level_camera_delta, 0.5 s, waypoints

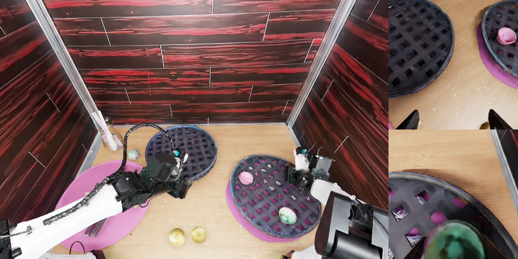R 413 719 440, 6 70 71, 100 1 -10, 58. L -61 599 342, 44 71 55, 83 -9 -54, 76. Camera 796, -2 71 70, 100 3 0

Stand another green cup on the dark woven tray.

R503501499500501499524 L500500500500500500501
